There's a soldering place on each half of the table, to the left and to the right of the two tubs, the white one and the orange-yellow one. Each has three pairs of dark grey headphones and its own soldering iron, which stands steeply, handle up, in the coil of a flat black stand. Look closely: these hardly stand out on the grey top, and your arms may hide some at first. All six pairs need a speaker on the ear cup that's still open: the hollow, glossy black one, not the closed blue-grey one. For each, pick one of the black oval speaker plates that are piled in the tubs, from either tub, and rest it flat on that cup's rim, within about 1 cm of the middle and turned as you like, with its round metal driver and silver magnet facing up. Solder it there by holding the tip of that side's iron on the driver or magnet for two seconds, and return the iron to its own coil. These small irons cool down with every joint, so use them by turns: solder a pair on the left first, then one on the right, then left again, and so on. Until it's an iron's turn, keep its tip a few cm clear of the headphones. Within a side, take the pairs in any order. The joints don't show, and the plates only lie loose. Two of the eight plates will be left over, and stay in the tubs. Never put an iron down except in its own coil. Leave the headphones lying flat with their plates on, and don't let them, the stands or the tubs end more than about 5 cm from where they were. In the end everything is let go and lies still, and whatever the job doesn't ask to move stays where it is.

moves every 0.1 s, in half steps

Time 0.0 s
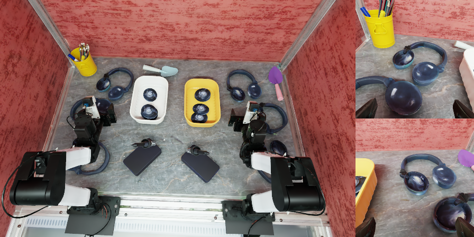C564 R579698358506533594600498494090 L422696362495530595600494507091

L512528490478500499468
L523554480455498499468
L556550477433500500483
L581530477420502501500
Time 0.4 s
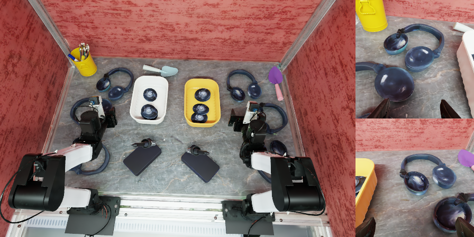C564 R579698358506533594600498494090 L427702361497545589600494506059

L609504479407504503500
L621500471395504504500
L625504472390504505500
L625516470388506507500
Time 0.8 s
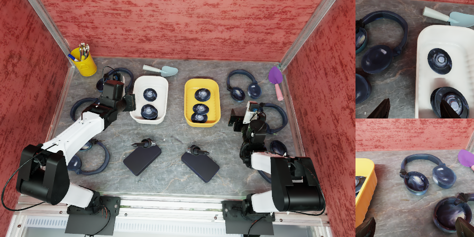C564 R579698358506533594600498494090 L451692369506572569600493498059

L606526474402504508500
L589528476417504505500
L554532479442502504500
L535532487462502504500
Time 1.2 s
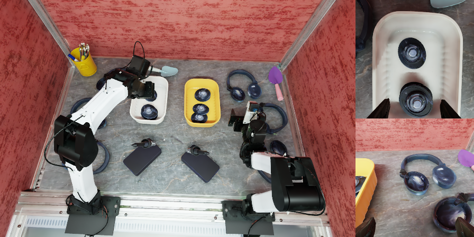C564 R579698358506533594600498494090 L470693375508592539600492496059

L511526478474500505500
L504516480483500502500
L502508482489500502500
L503504488492500500500
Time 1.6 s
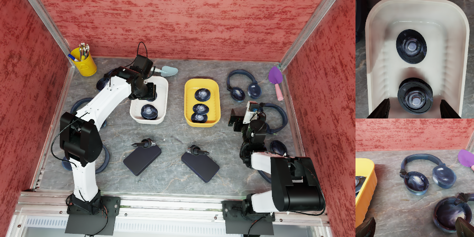C564 R579698358506533594600498494090 L471695374507594533600494497059

L502504490494500501500
L502504492
L502504492
L503504495
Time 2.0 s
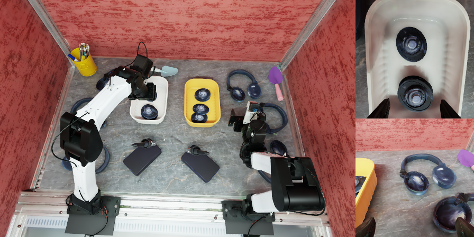C564 R579698358506533594600498494090 L471695373507595531600494497059

L503504497
hold
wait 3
L503504497500512502500
L504508493499524504500
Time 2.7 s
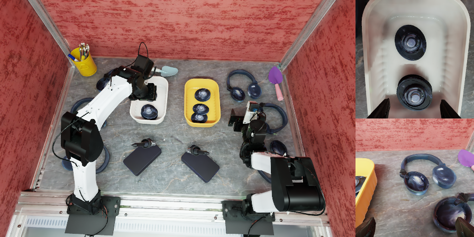C564 R579698358506533594600498494090 L471695373507595530600494496059

L506520483498546510500
L508530473495564513500
L508546463490574516500
L509552459488578516500
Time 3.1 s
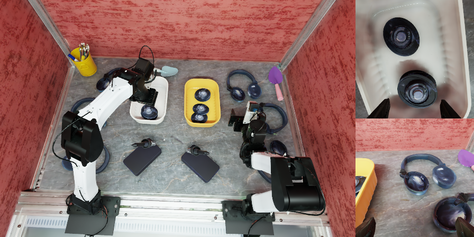C564 R579698358506533594600498494090 L472699369509596525595499470059

L508556463489566514500
L505560468487552512500
L503548478490532508500
L501536488493518505500
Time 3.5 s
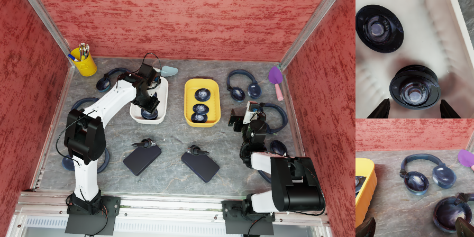C564 R579698358506533594600498494090 L473706365508598517587501450059

L500520492496510501500
L499514494498508500500
L499512494498506500500
L499512494
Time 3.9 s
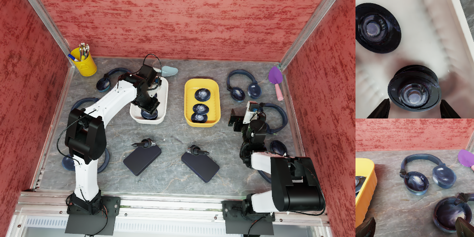C564 R579698358506533594600498494090 L473707365508598516585501448059

L499510494
L499510496
L499508496
L500504498
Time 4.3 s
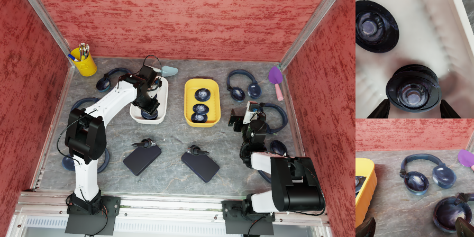C564 R579698358506533594600498494090 L473708364508598515585501447059

hold
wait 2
L498504500
L498506500498500502500
L496514499495500503500
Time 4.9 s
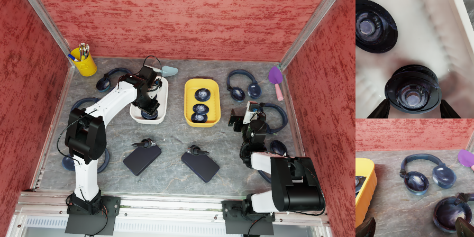C564 R579698358506533594600498494090 L473709364509599515584501446059

L496520499495500503500
L496526499493500503500
L494526499493498503500
L496522499493498503500
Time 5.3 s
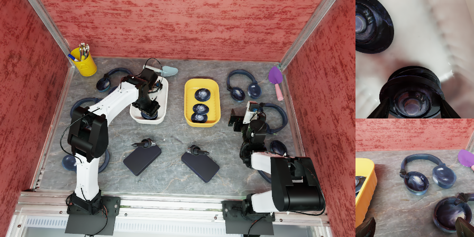C564 R579698358506533594600498494090 L473713364507599512584500446059

L496518499
L498518500
L498518500
L498518500
L498518500
L498518500495500503466
L498518500495500503466
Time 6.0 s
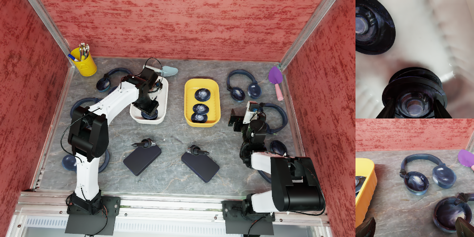C564 R579698358506533594600498494090 L473713364507599512584501446044

L497518495493500503481
L497518495496500501482
L497518493496500501482
L497518493
L497518493
L498518491
L495510487493500503490
L493502484491500504490
L490472479489500504490
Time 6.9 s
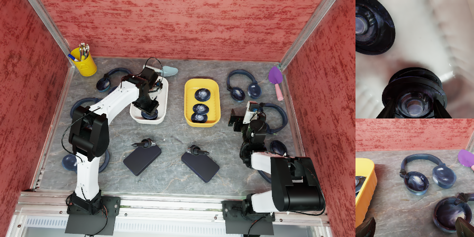C564 R579698358506533594600498494090 L473713364507599511584501446044

L488442479489500504490
L486396481493500503490
L486354489
L470340498507502497490
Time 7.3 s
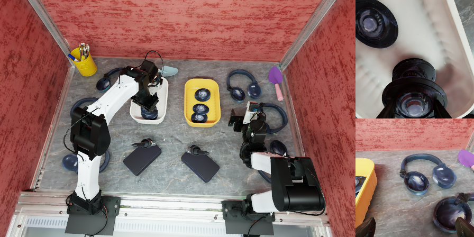C564 R579698358506533594600498494090 L473704364506600508584500446044

L448346493509504496490
L405388475507504497490
L378400468511506498490
L355418459515506497490
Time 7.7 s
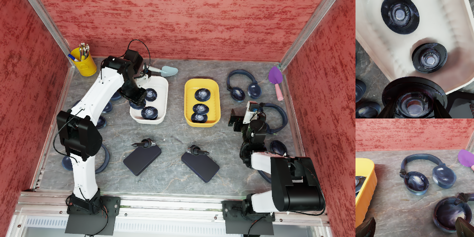C564 R579698358506533594600498494090 L460691364507599509584499446044

L348438455517508498490
L345468452515510497490
L348488457515512499490
L355496462516510499490
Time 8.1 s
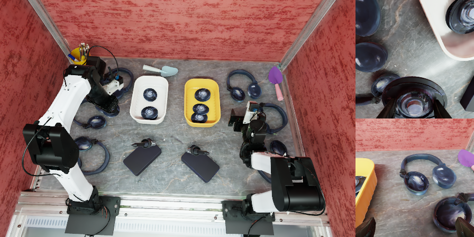C564 R579698358506533594600498494090 L432692355507600506585497448044

L361498464516510499490
L386498471518510500490
L407498478518508500490
L446494484516508499490
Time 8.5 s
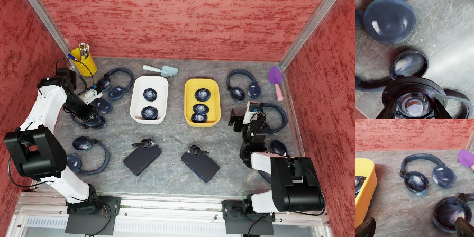C564 R579698358506533594600498494090 L412699348508599506586497449044

L473490490514506501490
L492476498514506501490
L500466502514504501490
L501460504514502501490
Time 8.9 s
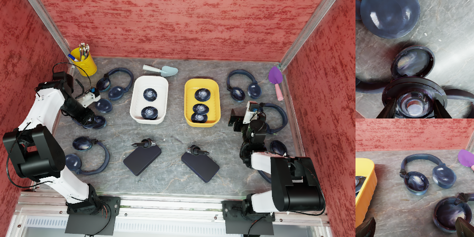C564 R579698358506533594600498494090 L410702348508599506585496447044

L502460502514502501490
L502462500514502501490
L502462500514500501490
L502466500512500501490
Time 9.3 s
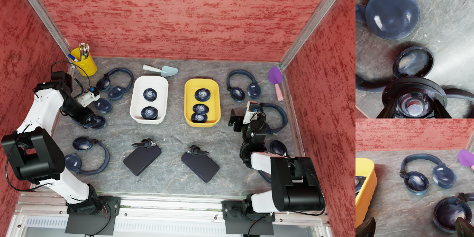C564 R579698358506533594600498494090 L410700348508599509584498446044

L500476500508500500490
L500492498
hold
hold
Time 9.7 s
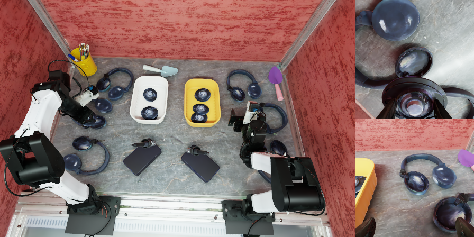C564 R579698358506533594600498494090 L410697348508599513584500446044

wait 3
L500508510502500500490
L500516520506500501490
L502538529
L507560536
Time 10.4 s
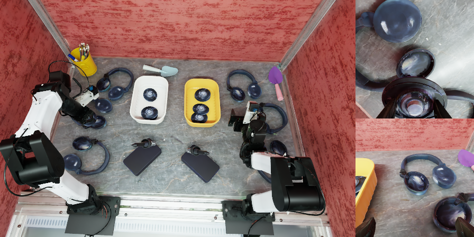C564 R579698358506533594600498494090 L410699349508599515584501446044

L509576535498500500490
L512590529492498498490
L513578515488498499490
L511564504488498499490
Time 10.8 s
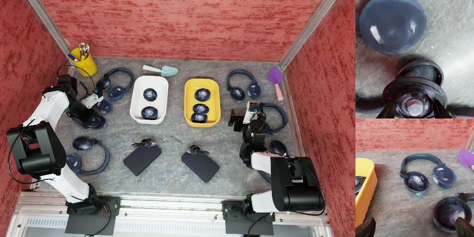C564 R579698358506533594600498494090 L411709352509599511584499446044

L508546502490498500490
L506538499490498500490
L506530499492498500490
L506524499492498500490
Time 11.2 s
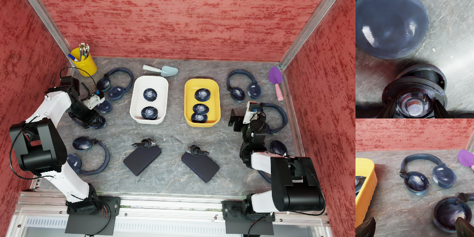C564 R579698358506533594600498494090 L411712352509599510584498446044

L506520499494500501490
L506520499494500501490
L506520499494500501490
L506520499494500501490
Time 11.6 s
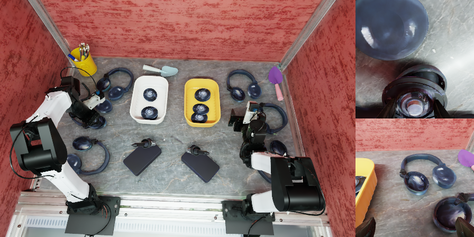C564 R579698358506533594600498494090 L411713352509599510584498446044

L504516499
L500510500
hold
hold
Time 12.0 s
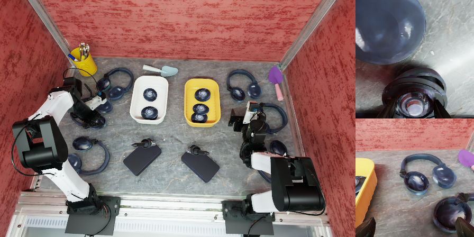C564 R579698358506533594600498494090 L412715352509599507584496446044

hold
L498500502500500502518
L498500500500500502518
L498500500500500500515
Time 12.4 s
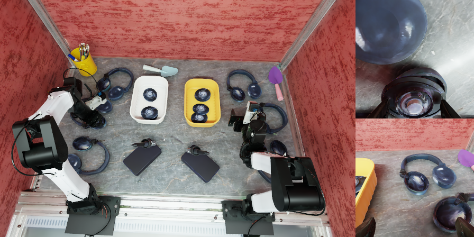C564 R579698358506533594600498494090 L412715352509599507584496446060

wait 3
L498498502
L500496502
L499480504506500501500
L499462506512500503500
L500428508522500503500
L502394509532500505500
L519370490536500502473
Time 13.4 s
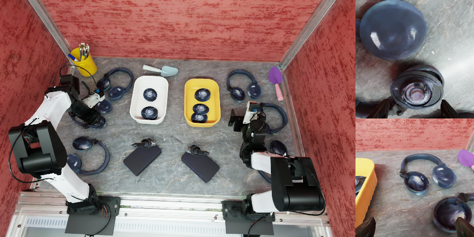C564 R579698358506533594600498494090 L411706353507598517584503446055

L536368467531502499473
L567388428520504492485
L591406403509508486500
L607420382502508480500
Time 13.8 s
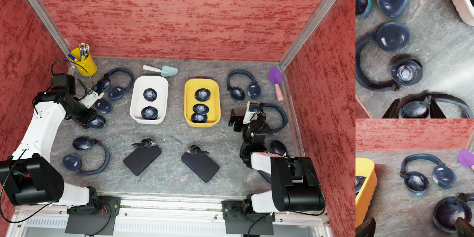C564 R579698358506533594600498494090 L420688345508595530582510444034

L611422373498508479500
L611424373499506477500
L610428370498506479500
L607430374498504479500
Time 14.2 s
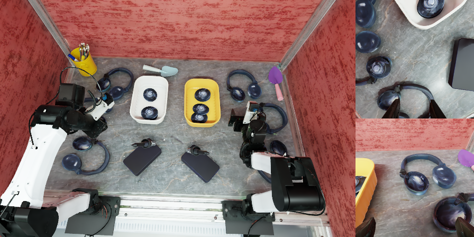C564 R579698358506533594600498494090 L438674328518593533578507438034

L605430375500502480500
L598432388502500480500
L591428403506500481500
L574444430508498483500
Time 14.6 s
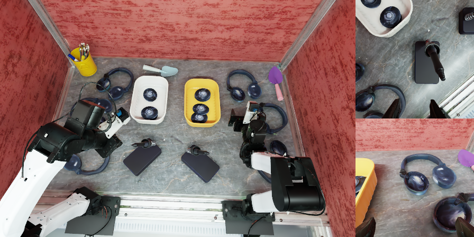C564 R579698358506533594600498494090 L457664310530590532572501430034

L560460451507496487500
L532486474506494493500
L517496489505494495500
L504496501505494495500
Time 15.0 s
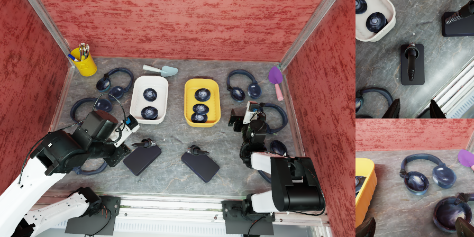C564 R579698358506533594600498494090 L463663304532589531571499429034

L499496504507494495500
L499494504507496495500
L499492504507498495500
L502492502507500495500
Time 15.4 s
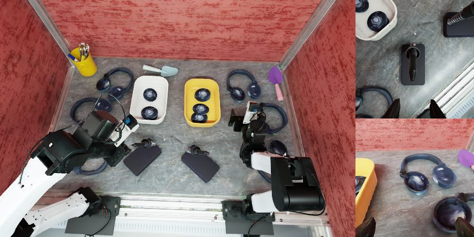C564 R579698358506533594600498494090 L463663305532589532572499430034

L502492502507500495500
L502494502505500497500
L500496502
hold
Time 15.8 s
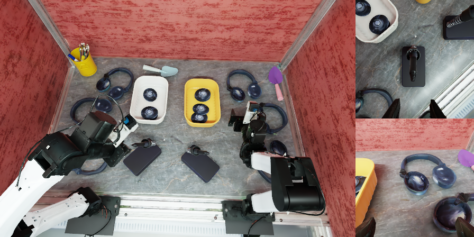C564 R579698358506533594600498494090 L463662305533588534572499430034

hold
hold
R490528490477502501468 L508506510505498497500
R480554479454504502468 L516510520507498495500
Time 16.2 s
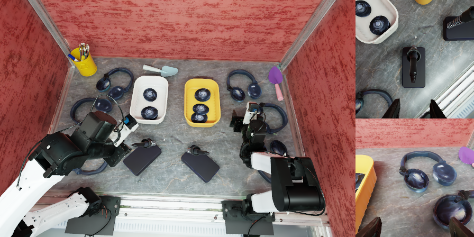C564 R579700357506535594600498494076 L463662305534588534572500430034

R447548478431504506483 L526530532510498494500
R422524481419504507500 L532542540510498490500
R394494487406504508500 L535564544510498492500
R384490479394504508500 L539570545510496492500
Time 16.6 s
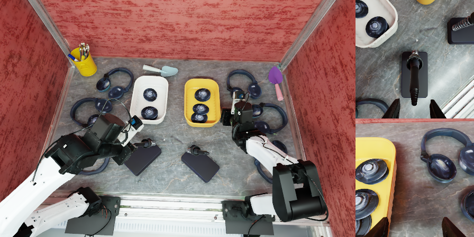C564 R562697362500564577600501499059 L467673309534587536572500431034

R379496480390504505500 L534564542508496493500
R376506479387502504500 L531556535505498495500
R393516485401502503500 L523540525503498497500
R413518487421502504500 L515526517500498498500
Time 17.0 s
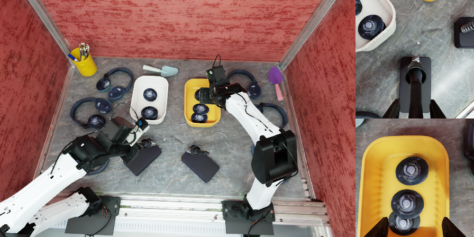C564 R541692371494586550600506501059 L469682313534587537573500432034

R454528478445504500500 L510512510
R476530480464504498500 L505508505
R491522477476502497500 L502508502
R495510485486502499500 L502506500
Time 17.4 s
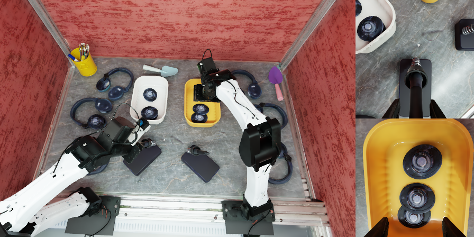C564 R535696372494595532600507499059 L470684314534586538573500432034

R494502489492502500500 L502504500
R496498491
R495498493 L502502500498500502465
R495498495 L500502500498500502465
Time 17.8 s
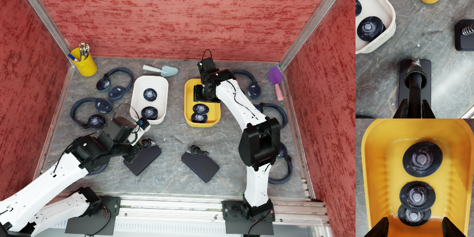C564 R535696372494595530600507499059 L470684314535586538574500432016

R495498495 L500500500498500502485
R495500495 L500500500498500502485
R497504495 L497498497497500503485
R499506496 L493496492
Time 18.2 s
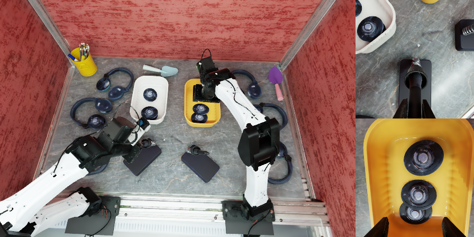C564 R534695371494595529600507498059 L470684314534586538574500432016

L485484483
L475474472
L462450457498500502490
L448432446500500500490
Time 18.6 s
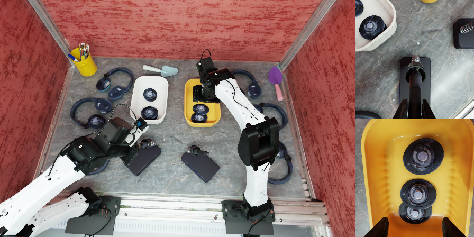C564 R534696371494596528600507498059 L468680311535586538574500432016

L444420439502500498490
L442418436503500497490
L444416439502502498490
L445414441502502498490
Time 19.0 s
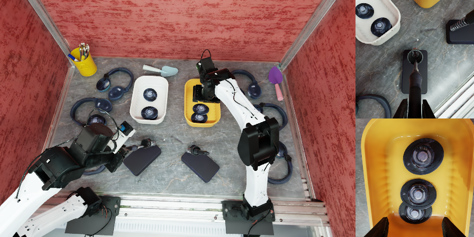C564 R534696371494596528600507498059 L461666303538583542574500432016

L446416464502500500490
L442424483501496504490
L432446530497486512490
L430466561493482515490
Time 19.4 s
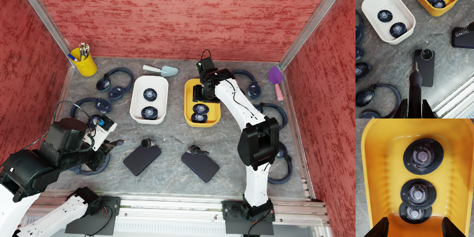C564 R534696371494596528600507498059 L451653305532581549581504441016

L420502595484476519490
L415524611481478521490
L407534609480482518490
L405534608482486517490
